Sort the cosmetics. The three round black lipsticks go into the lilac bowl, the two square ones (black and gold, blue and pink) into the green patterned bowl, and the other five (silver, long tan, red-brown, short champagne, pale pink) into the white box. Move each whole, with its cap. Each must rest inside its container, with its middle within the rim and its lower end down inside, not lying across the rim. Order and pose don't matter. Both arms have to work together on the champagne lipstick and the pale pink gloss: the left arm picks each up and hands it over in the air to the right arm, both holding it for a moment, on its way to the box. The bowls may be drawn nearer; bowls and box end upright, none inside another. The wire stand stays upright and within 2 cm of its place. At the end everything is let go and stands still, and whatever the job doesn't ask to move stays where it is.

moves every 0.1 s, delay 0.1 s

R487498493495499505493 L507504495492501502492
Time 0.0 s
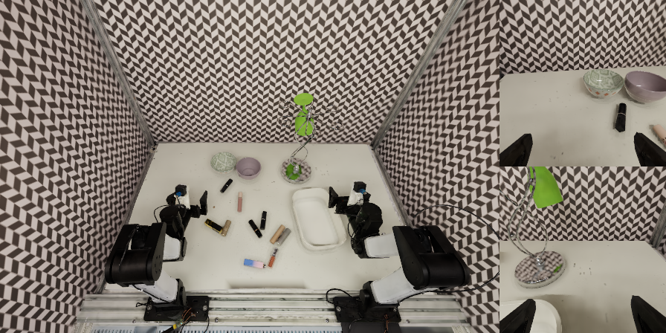C551 R589693379494514599600502506094 L444694376516514598599498484093

R473497487490497510493 L514507491485501503492
R463493480487496514489 L520507487480502505487
R462496478483497516493 L519511487477501506492
R476506484483500513500 L510520489477499506495
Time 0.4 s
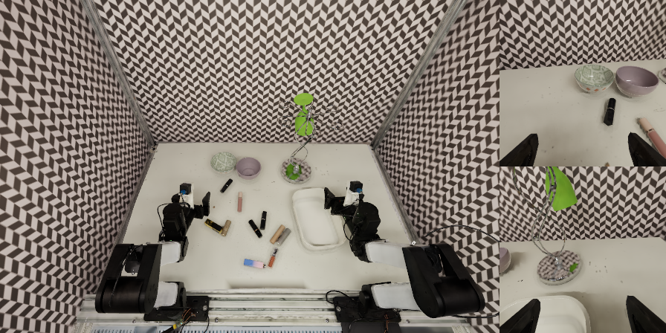C551 R578688374485518597598512513082 L451692373519524595598498481078

R477511484480501513492 L509527486474499506492
R475511482479501513492 L510526484473499507492
R478506484483501511500 L509516487479499506495
R476499483485501512493 L510510486480500506491
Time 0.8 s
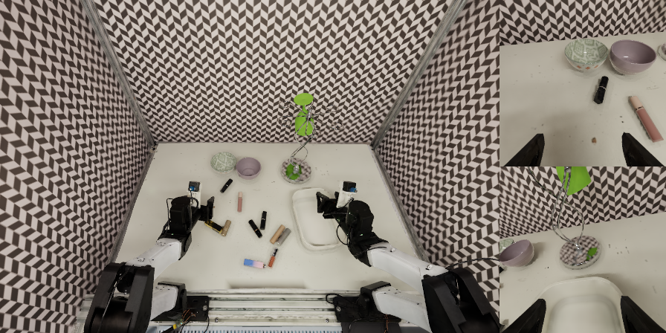C551 R568689369478532592595526514074 L456697370519546587598499479070

R475500481483501513493 L510512484479499506492
R478500483485501511500 L508509486482499505500
R476495482486500513492 L511506485481499504491
R475495481484501514492 L510507483479498505491
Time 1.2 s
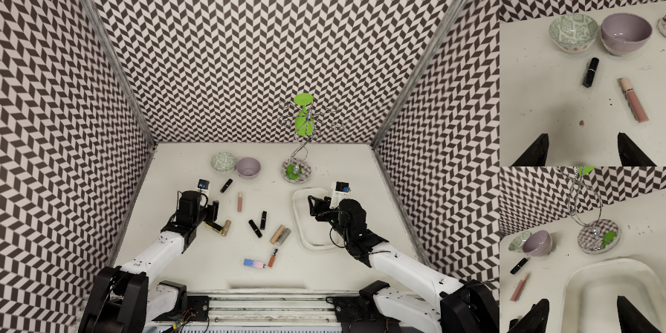C551 R560689364472541587592539511064 L460700366518562577597501477059

R478495484487501512500 L508505486483498504495
R474492483487500513493 L510509484481498504492
R473493481485500513493 L509513481478498505492
R476492484488500511500 L507510484481498505500
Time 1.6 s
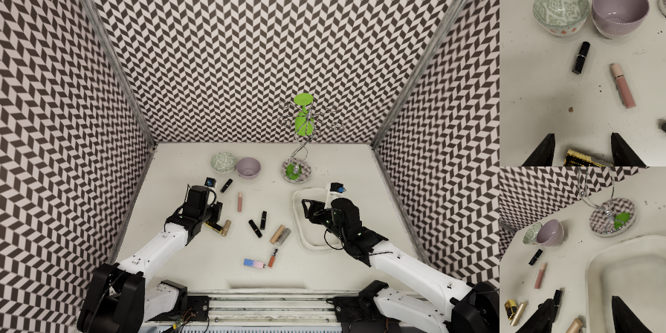C551 R550688358464550579586551508054 L465701363516574565597501476047

R474490484487500513500 L510508484481498505500
R471493482485500514500 L509510482479498505500
R474494484487500512500 L508509485482498505500
R470494483486499513500 L508510484481498505500
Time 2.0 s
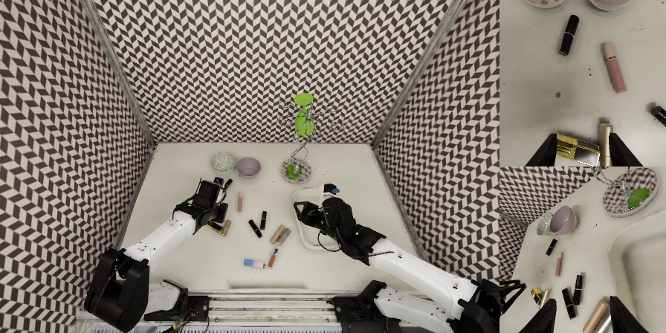C551 R541685353455553572579562503053 L470702360513585551596501474047

R468494483485499514500 L509511481479498506500
R472494485487498512500 L507509484482498505500
R470493486487498512500 L506511485482498505500
R472494487487499512500 L504513484482498505500
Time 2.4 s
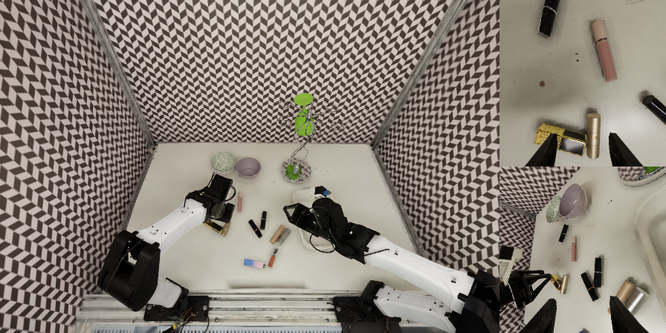C551 R532685348448557564571570496053 L474705357509593536596501473047

R469494487488498512500 L506513486482499504500
R478494490491499509500 L505509488486499503500
R481495495492499508500 L502508489488499502500
R482495498494499508500 L500507491489499502500
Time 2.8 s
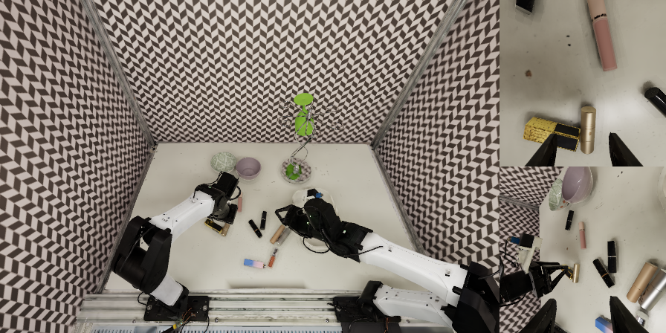C551 R525685345442558557565575489053 L475709355506597524596501473047

R481496499494499508500 L501507492489499502500
R482495499495499508500 L500507493490499502500
R483491500497499508500 L500505493491500502500
R483489501498499508500 L499504493492499502500
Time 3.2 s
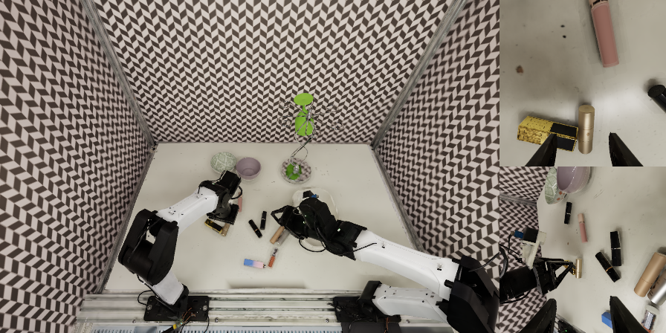C551 R522687344439560552562577484053 L476711354504599517596501473047

R483489501499498507500 L500504494492500502500
R483489501499498507500 L500505494492500502500
R486489501499498506500 L499504494493500502500
R489489501500499505500 L499502494494500501500
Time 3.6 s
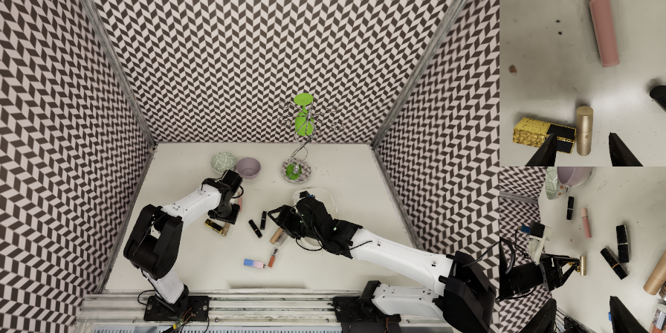C551 R519687344437559550559579482053 L477713355503599513596501473047

R491489502501499504500 L498500494495500501500
R493490502501499503500 L499499495496500501500
R493490502502499503500 L499499495496500501500
R494490502502499503500 L498500495496500501500
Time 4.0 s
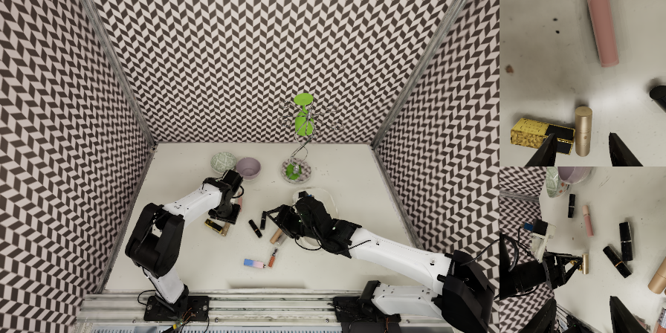C551 R518687344436558549558579482053 L477713354503599511596500472047

R495492502 L498500495497500501500
R497495501 L499500496
R498498500 L499500498
hold
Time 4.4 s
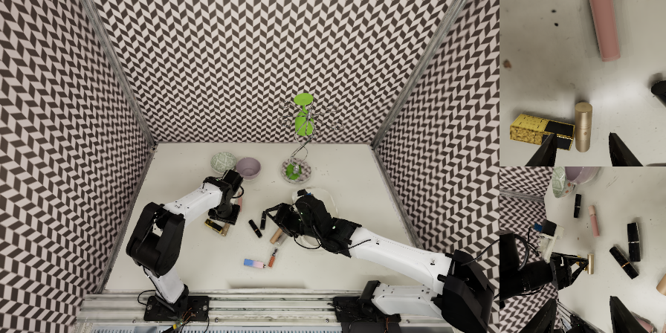C551 R516685344434556550556581483053 L476713353502600509596500472047

hold
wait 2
L501514501
L501528501500501500500
L500534501
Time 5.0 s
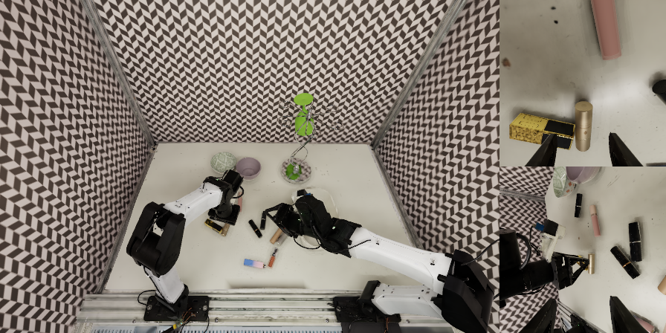C551 R516684344434556550556581483053 L476715353502600508596501472047

L500534500
L501521503
L502510504503501498500
L501505503503501499500
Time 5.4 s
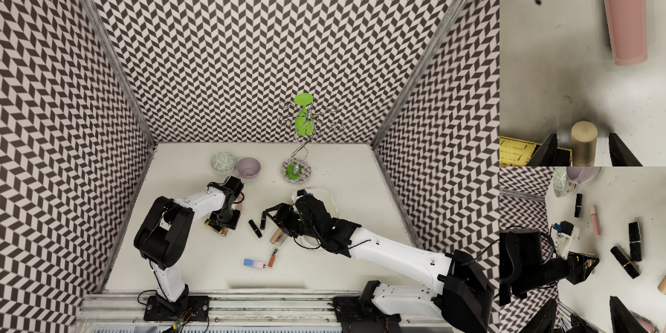C551 R516684344434556550556581483053 L476722353501600507596501472047

L500504500
L499504498
L498504497
L498503498500501500460
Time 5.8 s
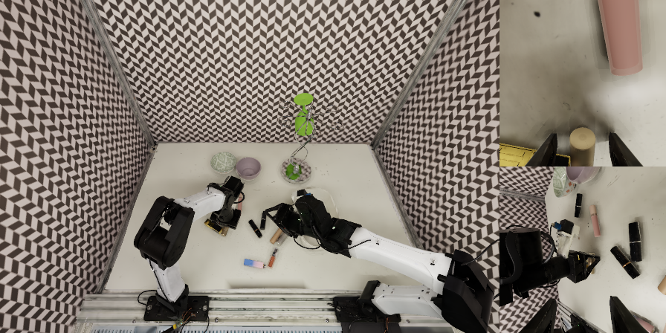C551 R516684344434556550556581483053 L477723353502600508596500472047

L499502498500501500460
L498502498500500500473
L497502498500500501482
L497502498499500501481
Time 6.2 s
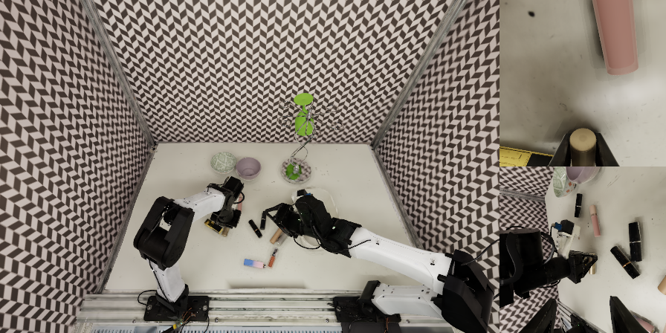C551 R516684344434556550556581483053 L477723353504600508596499471019

L497502498499500501482
L503488499499500499490
L509474500498500497490
L523461504497500490490
L536450510496499483490
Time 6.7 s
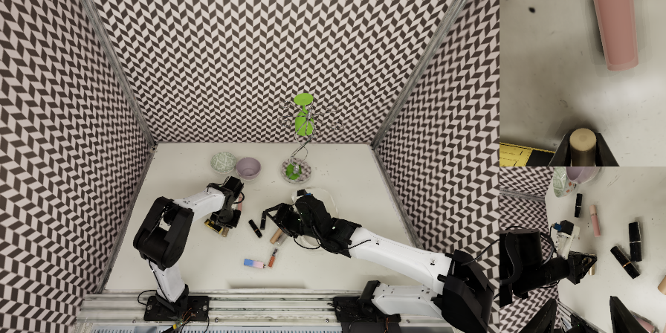C551 R516684344434556550556581483053 L478720353504600506596498471019

L546448511495498478490
L550452507493498477490
L552457503490498476490
L553462502489498476490
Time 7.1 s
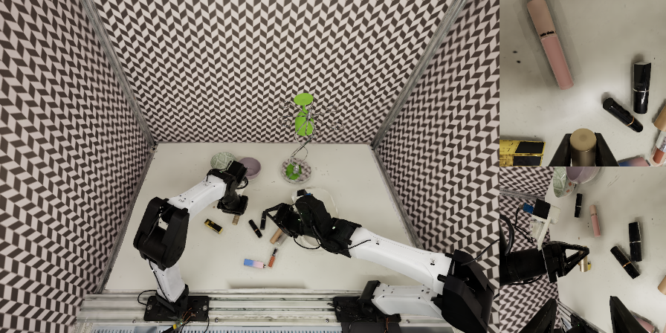C551 R516684344434556550556581483053 L492705359525597506593477471019

L553462502488498476490
L553459503489498476490
L540468501491498482490
L525478498493498488490
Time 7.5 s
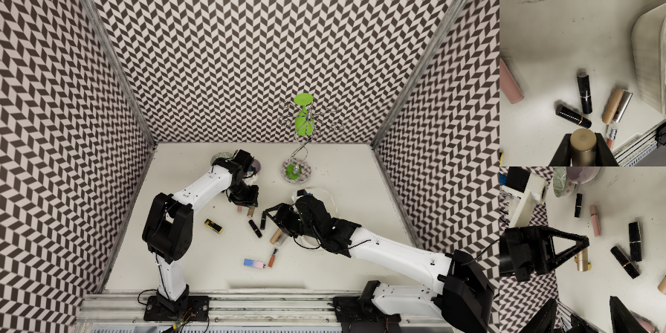C551 R516684344434556550556581483053 L506696362545590499586457474019

L512489495494498493490
L508492496495499496490
L507493499497499497490
L506493500498499497490
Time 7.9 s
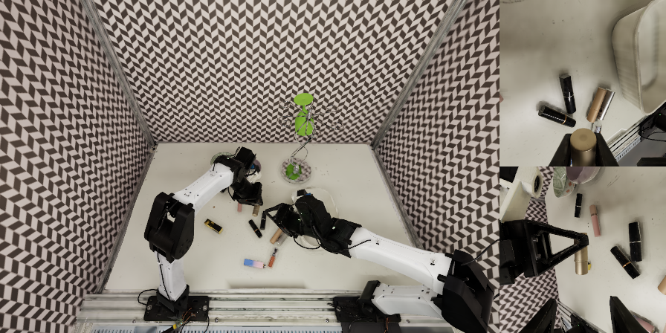C551 R516684344434556550556581483053 L507695360548588496585453477019

L506493500499499497490
L504495500
L503496500
L502497501
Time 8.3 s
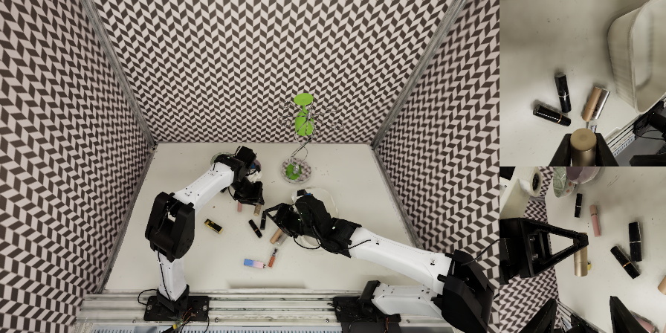C551 R516684344434556550556581483053 L508694360550587495584451478019

L501498501
hold
hold
hold
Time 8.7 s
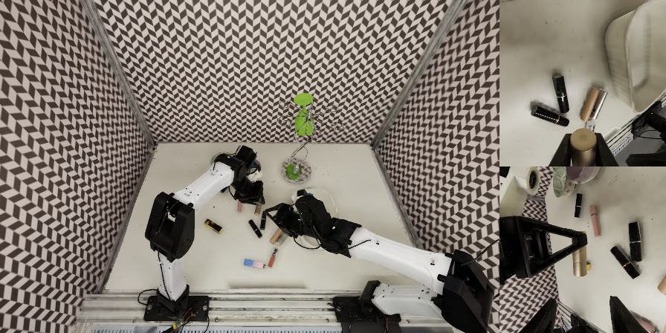C551 R516684344434556550556581483053 L509693360550586495584450478019

R490507508499501500500
R479514516498502500500
R480512516
R476504518
R474496520503501505500
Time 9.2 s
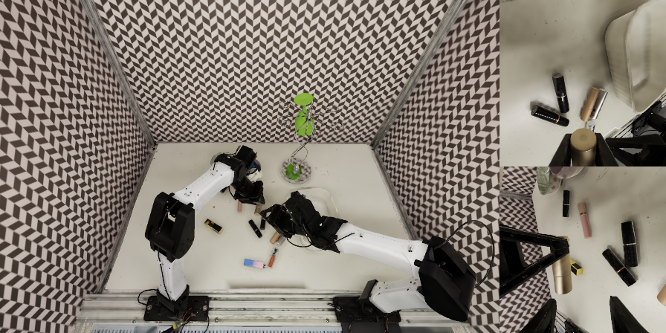C551 R512693347437562547560577478053 L509693360550586495584450478019

R472495522503501505500
R476499518503501504500
R485495512503500504500
R490490507503500504500
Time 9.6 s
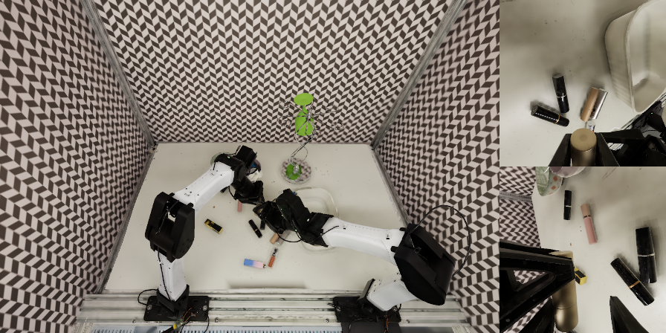C551 R506697352437561548559578478053 L509693360550586495584450478019

R493487505503500504500
R494488505502500503500
R494488504502500503500
R494488505502500503500
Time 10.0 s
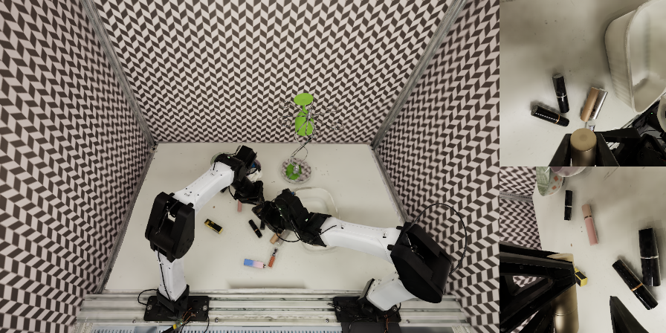C551 R506696352436560548558579479053 L509693361550586496584450478019

R494488504502500503460
R495490504502500503460 L499501498
R497495502501500501465 L499501498
R500500500500500500481 L498501498
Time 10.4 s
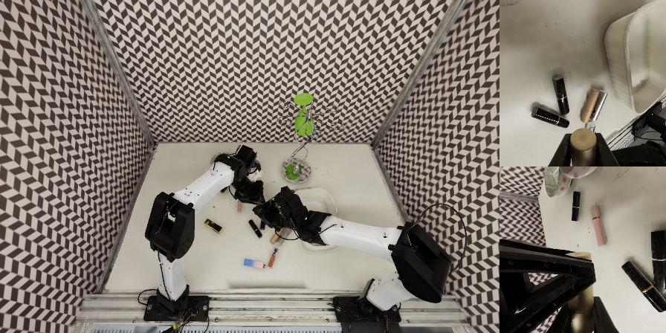C551 R504694353435558549556580480021 L509693361550586496584450478019

R500500500500500500481 L499501498
R500500501500500500481 L499501498
L499501498
L499501498
L499501498499500501531
L499500499499500500531
L499500499499500500525
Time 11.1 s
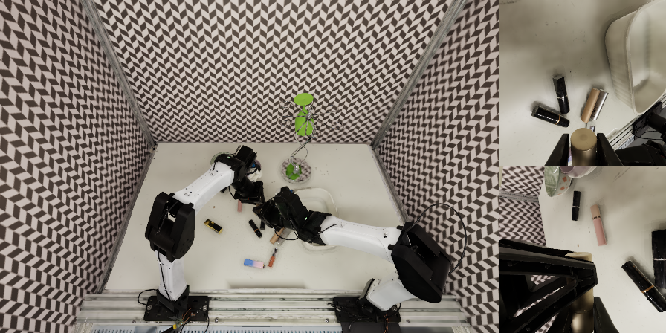C551 R504694353435558549556580480020 L508693361549587496584451478048

L502499499
L502499499
L502499499
L502499499
L494486499
L486474500
L485472500
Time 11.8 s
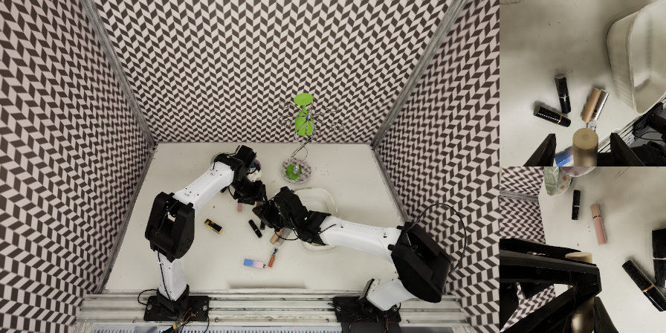C551 R504693353434558549556580480020 L508692360549587495584451479049

R515500493499500493490 L487477497503500501500
R530503485497499486490 L490484494505499503500
R533504483497498485490 L492486495507499503500
R541502485497497482490 L495495496510497506500
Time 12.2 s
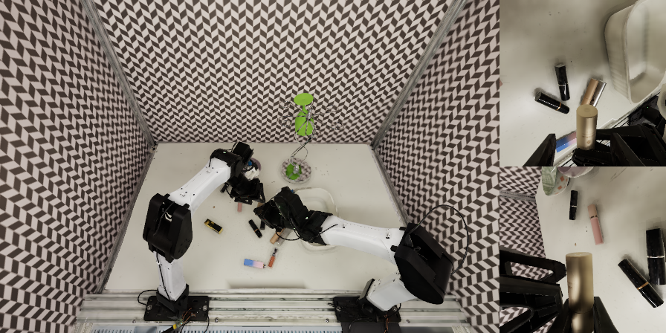C551 R507693351438562548561577480020 L505688358549587493585451480049

R548507488496497480490 L499505497511496509500
R548512489495497479490 L501509499511495510500
R551513488494496477490 L503510505514493510500
R552514487494495476490 L503510510516492509500
